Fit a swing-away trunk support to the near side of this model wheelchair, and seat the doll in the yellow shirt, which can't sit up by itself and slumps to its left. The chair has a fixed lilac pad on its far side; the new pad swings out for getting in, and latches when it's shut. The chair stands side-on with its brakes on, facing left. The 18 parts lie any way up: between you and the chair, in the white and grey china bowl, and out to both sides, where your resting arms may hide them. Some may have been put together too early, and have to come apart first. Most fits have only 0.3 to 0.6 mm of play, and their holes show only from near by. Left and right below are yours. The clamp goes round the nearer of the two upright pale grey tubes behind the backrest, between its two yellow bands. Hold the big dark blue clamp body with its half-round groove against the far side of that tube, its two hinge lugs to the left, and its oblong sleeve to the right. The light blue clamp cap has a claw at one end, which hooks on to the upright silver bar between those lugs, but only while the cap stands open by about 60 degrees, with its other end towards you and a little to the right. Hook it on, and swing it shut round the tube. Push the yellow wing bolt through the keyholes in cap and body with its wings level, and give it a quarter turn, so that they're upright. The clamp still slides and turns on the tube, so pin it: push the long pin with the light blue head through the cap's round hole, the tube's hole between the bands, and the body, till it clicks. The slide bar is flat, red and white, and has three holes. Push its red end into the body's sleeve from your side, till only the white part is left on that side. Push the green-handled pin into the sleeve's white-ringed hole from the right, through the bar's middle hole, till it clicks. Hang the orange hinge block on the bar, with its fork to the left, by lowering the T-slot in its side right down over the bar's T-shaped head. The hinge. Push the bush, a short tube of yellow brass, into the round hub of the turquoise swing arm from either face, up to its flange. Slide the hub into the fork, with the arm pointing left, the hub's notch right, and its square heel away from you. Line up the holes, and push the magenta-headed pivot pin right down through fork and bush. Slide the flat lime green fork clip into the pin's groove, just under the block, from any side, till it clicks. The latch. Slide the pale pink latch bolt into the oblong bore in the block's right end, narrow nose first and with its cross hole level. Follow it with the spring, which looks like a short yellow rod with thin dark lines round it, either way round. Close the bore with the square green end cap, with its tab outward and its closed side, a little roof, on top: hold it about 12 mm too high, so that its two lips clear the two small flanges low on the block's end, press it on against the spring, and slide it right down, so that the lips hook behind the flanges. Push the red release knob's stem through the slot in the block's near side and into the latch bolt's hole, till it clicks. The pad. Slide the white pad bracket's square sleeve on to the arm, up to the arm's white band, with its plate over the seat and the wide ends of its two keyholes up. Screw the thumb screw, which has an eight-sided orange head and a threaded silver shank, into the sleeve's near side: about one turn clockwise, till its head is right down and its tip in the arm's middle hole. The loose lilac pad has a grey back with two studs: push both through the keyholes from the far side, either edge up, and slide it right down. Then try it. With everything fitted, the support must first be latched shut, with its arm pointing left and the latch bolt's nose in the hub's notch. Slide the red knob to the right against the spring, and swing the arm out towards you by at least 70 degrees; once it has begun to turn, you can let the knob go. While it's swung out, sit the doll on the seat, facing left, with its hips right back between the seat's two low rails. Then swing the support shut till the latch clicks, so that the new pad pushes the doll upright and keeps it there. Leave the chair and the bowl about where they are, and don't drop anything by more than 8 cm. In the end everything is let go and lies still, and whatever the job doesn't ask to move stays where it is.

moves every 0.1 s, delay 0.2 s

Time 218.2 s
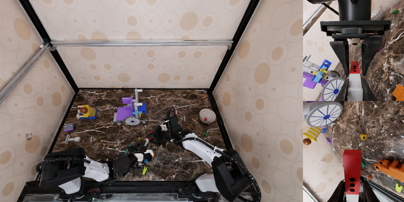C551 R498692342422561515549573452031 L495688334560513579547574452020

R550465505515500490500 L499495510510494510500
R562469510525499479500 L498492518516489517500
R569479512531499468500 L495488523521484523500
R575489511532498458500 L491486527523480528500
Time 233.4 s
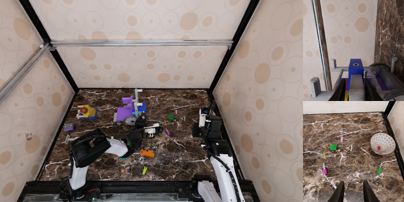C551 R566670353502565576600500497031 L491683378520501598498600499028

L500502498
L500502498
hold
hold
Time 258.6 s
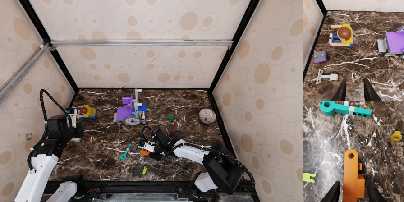C551 R499714329450586512522499598045 L405669352496565576600500506028

R500514498
R501511498
R501508497
R502505497
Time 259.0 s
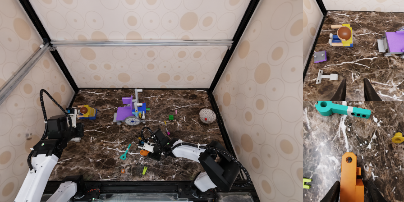C551 R498716330449585513522499598045 L405669352496565576600500506028

R503505496
R503506496
R504506495
R503505496
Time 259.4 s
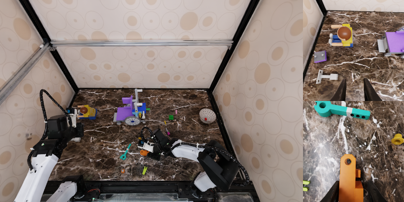C551 R497717330448585513522498598045 L405669352496565576600500506028

R502503497
hold
hold
hold
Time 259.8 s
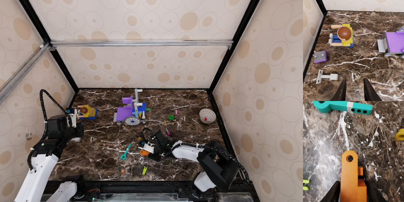C551 R498718329449585513524500597045 L405669352496565576600500506028

R500500500500500500495
R500500500500500500495
R500500500500500500490
R500500500500500500490
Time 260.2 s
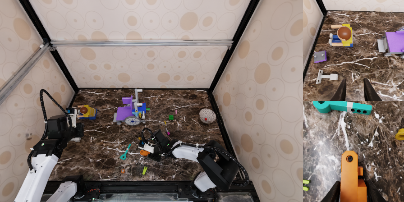C551 R498718329449585513524500597041 L405669352496565576600500506028

R500500500500500500490
R500500500500500500490
R500500500500500500495
R500500500500500500495
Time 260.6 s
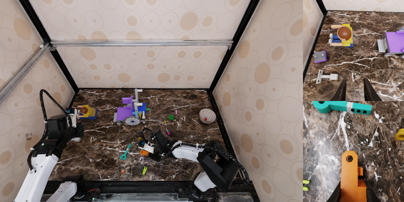C551 R498718329449585513524500597033 L405669352496565576600500506028

R500500500500500500495
R500500500500500500505
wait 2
R499487500 L506502501504506502500
R498473501 L512503503508513505500
R487457510501499501500 L521506504515523510500
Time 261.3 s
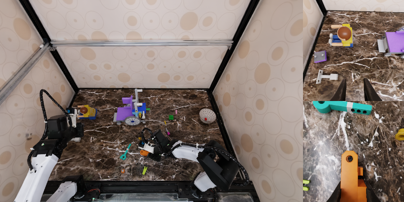C551 R498718329449585513524500597033 L405669352496565576600500505028

R473442521502499504500 L529508504520531515500
R462437529502498505500 L536505503526538520507
R460440527500498504500 L541499503531542524507
R464453521497497502500 L544496501534544528507
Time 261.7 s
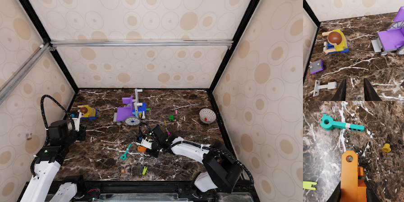C551 R492706333446583514523498597033 L410672352506555583599509487029

R468460516496497501500 L546494498536545531500
R475467511496498501500 L547493495537544533505
R479470508497498501500 L547494490538544534500
R484476505497498501500 L547494486539544534500
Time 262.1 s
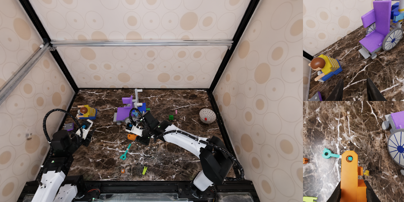C551 R478688344442580515521497598033 L423675351534532588577544454038

R487480504497498501500 L547496483539544534500
R493487501 L547500482538545532500
R496492499 L546504481538545531500
R498494498 L545505479538545528500
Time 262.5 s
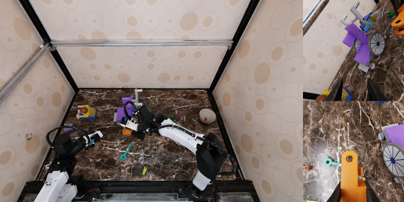C551 R474683346441580513520499598033 L435674349560519578537580452040

R498493499 L543505477539545524500
R497493500 L539503478539541519500
R497492500 L535499480539538514500
R496493501 L534497485533529509500
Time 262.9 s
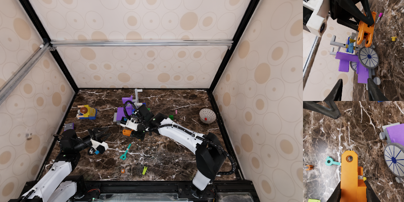C551 R474683345441580512520500598033 L445678346581518556501595468040

R498495501 L535496489526522505500
R499498500 L530496494517514502500
L523496499510507500500
L512496502506502500500
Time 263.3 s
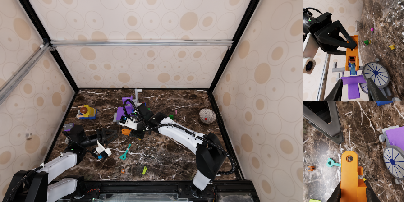C551 R473681346440579511519500598033 L456679343593514535486599495040

L505498502503500500500
hold
L501502500
L501504499
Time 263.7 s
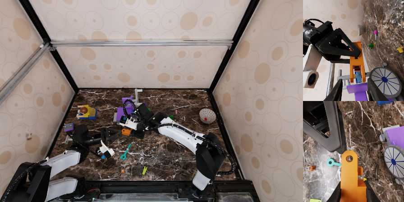C551 R473681345440580511519501598033 L460678343594512531486599504040

L501504499
L500504499
L500504499
L500503499
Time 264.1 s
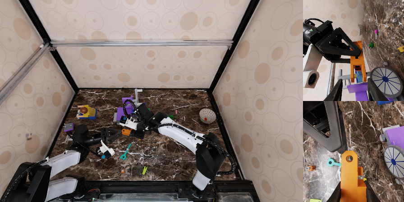C551 R473681345440580511519501598033 L460678344594512532486599505040

L500503498
L500502498
L500502498
L500502498
L500502499
L500502499
hold
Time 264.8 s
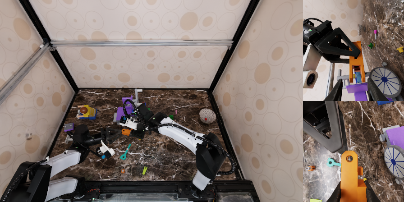C551 R473681345440579511519500598033 L460678344594512532486599504040

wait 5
L508501502
L514502504499500499500
L514502505
L512498509501498498500
L510494510503497497500
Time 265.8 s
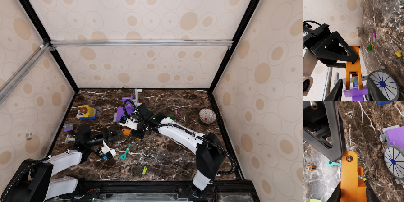C551 R473681345440579511519500598033 L464681343595514529486599499040

L510494509503498497500
L509493509503498498500
L508493508503498498500
L508493508503498498500
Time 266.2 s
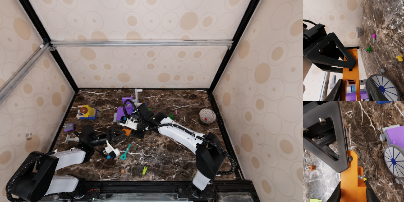C551 R474682345441580511519501598033 L467682344595513530487599499040

L509494509503498498500
L507493509503499498500
L505493508503499498500
R498498500 L502493507503499499500
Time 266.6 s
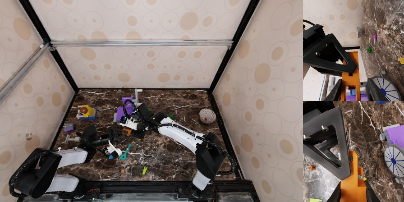C551 R474682345441580511519500598033 L469682344594512531488599498040

R499498500 L501493507503499499500
L501493506503499499500
L501493506503499499500
L501493505
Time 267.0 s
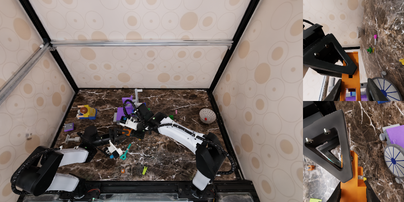C551 R474682345441580511519500598033 L470682345594512531488599499040

L501494503
L501496502
L500498500
hold
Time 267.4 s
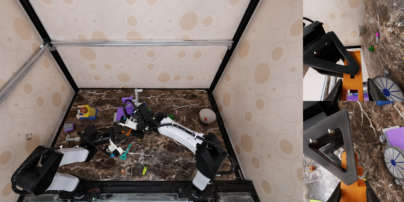C551 R473681345440579511519500598033 L470681346594511532489599500040

hold
L500500500500500500495
L500500500500500500495
L500500500500500500490
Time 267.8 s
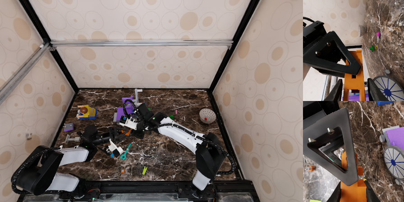C551 R473681345440579511519500598033 L470680346594510532489599501039

L500500500500500500490
L500500500500500500490
L500501500500500500490
L500501500499500500490
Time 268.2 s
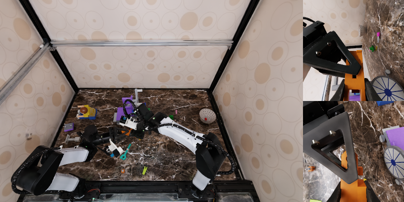C551 R473681345440579511519500598033 L470680346594510532489599501027

L500501500499500500495
L500501500499500500495
L500501500499500500495
L500501500499500500505
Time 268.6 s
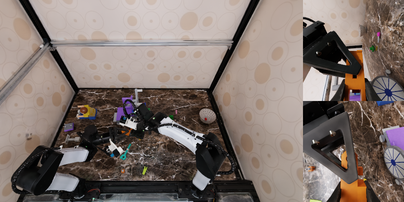C551 R473681345440579511519500598033 L470680346594510532489599501027

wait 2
R501501500500500500514
R501501500500500499512
R500501500500500500508
R500500500
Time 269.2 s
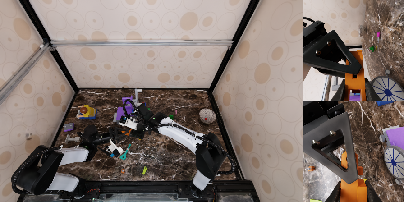C551 R473681345440579511519501598040 L470680346594510532489599501027

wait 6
R508489499
R517478498
R536466499501506500500 L505493511501497500500
R551458502502511501500 L511488522502494499500
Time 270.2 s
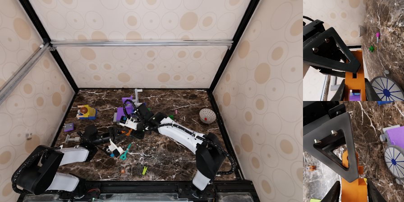C551 R475680345441580511519501598044 L470681346594510532489599500027

R570466506503522501500 L520479537502489497500
R583482507502532501500 L525477548500485496500
R592504507499540500500 L527475552498482493500
R592514510499544501500 L526475552497481492500
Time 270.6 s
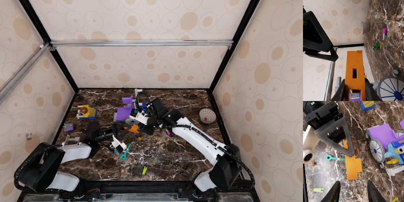C551 R490666347439575525533496594044 L475676353593508536490599503027

R590516514500547503500 L519491542497483492500
R589514517502548504500 L513504533497485493500
R586509518504547505500 L505515521498489495500
R584507517505546505500 L500514512500493496500
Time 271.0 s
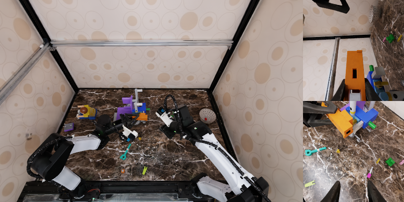C551 R520667349455574550571496570044 L485670366588504548495600501027

R576507513505541505500 L498502507502496495500
R570506509504537505500 L498496503503497495500
R558505505504531504500 L498495501502498496500
R549505503504527503500 L498497501501498497500
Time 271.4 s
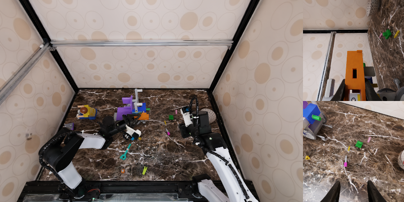C551 R550669352483569571597498526044 L486676370584504554497600499027

R537505501503521503500
R529505501502517502500
R507508506501503504500 L499502499
R487513510500490505500 L500503499
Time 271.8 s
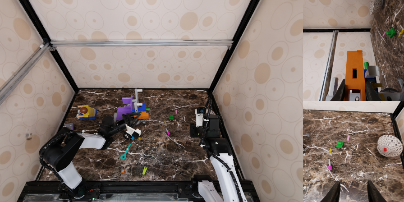C551 R563669352498566575600500502044 L485674371584501555499600500027

R464518515499475508500 L500503499
R447521519498463509500
R432521521498453511500
R423520520499446512500
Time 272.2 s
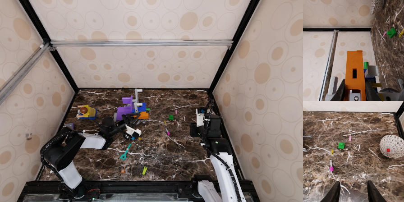C551 R559671354488566574599505512044 L485675371583501555499600500027

R419515516502443514500
R419504515506443517500
R427500512509448519500
R433501508509453520500
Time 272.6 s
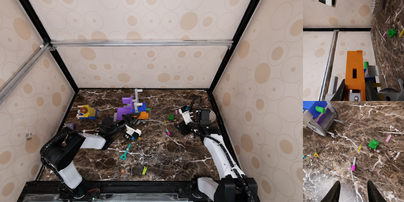C551 R536683361445568548577521560044 L485675370583501555499600500027

R444502502508460520500
R452502499508466519500
R464500497507474517500
R471499496506479515500
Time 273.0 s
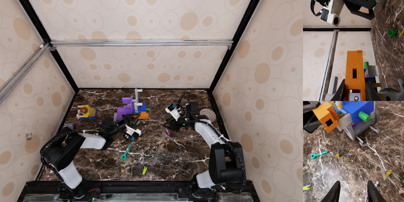C551 R521686364422557525547528584044 L485675370583501555499600500027

R481497496504486511500
R487497497503490508500
R492498497501494505500
R494499497500495504500
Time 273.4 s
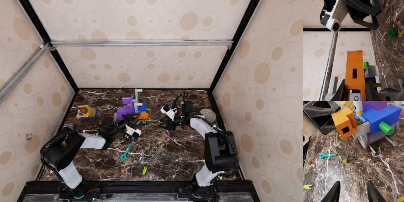C551 R514686364413547512528527592044 L485675370583501555499600500027

R495501497499496503500
R495503497498497503500
R496504496497498502500
R497502497498498502500
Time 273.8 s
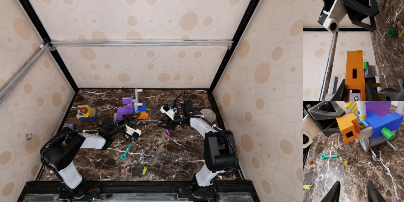C551 R513685364411545511525526593044 L485675370583501555499600500027

R499501498
hold
hold
hold
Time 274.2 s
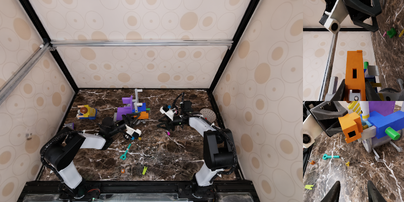C551 R512686363410543509523528593044 L485675370583501555499600500027

hold
L500501498499500501500
L500501496499500502500
L500501496
L499499497
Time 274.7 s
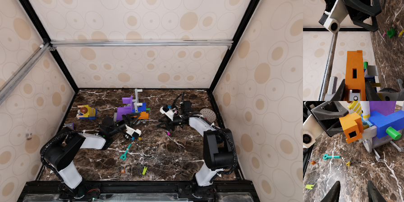C551 R512686363410543508522528593044 L485676370583502555498600498027

L499496499
L499497499
L499499499
L499500500
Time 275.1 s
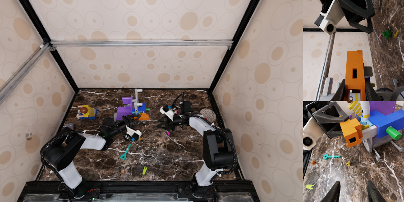C551 R512686363410543508522528593044 L485678370583504555497600497027

hold
hold
hold
hold
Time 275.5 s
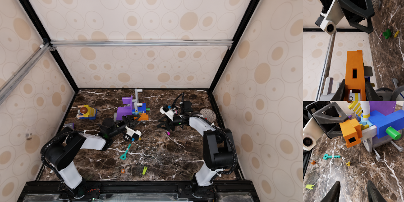C551 R512686363410543508522528593044 L485678369583503555498600498027

L498500501
L496500501502501501500
L497500501
hold
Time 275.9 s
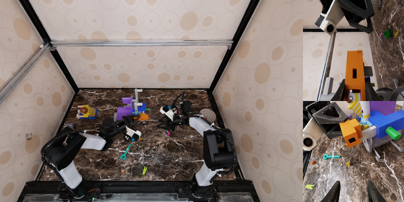C551 R512686363410543508522528593044 L485678369583503555498600499027

L498500501
L498500501
hold
hold
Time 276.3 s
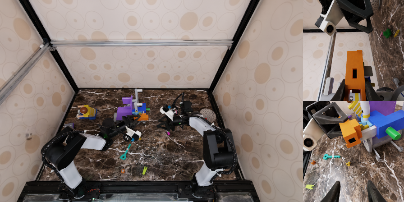C551 R512686363410543508522528593044 L485678369584503555497600500027

hold
hold
hold
hold
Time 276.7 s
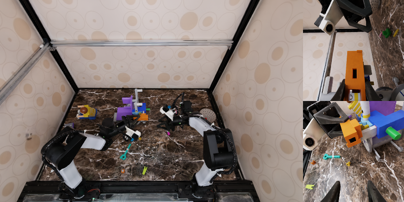C551 R512686363410543508522528593044 L485678370584503555497600500027

L502499498
L503500497500501500500
L502501499
L501501500
L501501501
L501501502
L501501502
L501501502
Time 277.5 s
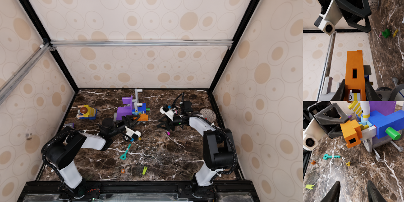C551 R512686363410543508522528593044 L485678369584503554497600499027

hold
L501499501
L501497501
L501497501
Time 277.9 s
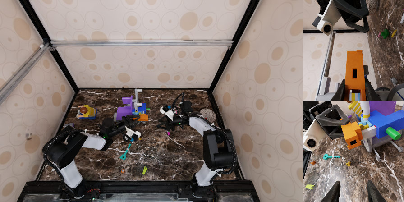C551 R512686363410543508522528593044 L485679370584504554496600499027

L501497501
L500497501
L501497501
L501498501
L501498501
L500498501
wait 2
L501501500
L502504499499500500500
L503506498
L502507498
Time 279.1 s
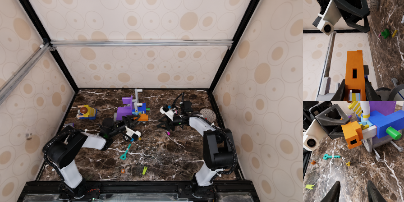C551 R512686363410543508522528593044 L485680370584504554496600499027

L501508499
L500509499
L500511499
L500500500500500500500
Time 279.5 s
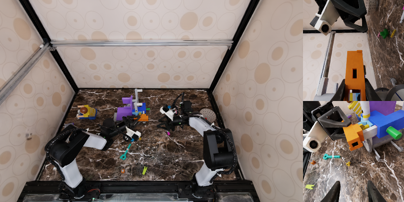C551 R512686363410543508522528593044 L485681370584503554497600500027

hold
L500500499
L500500497
L499500496
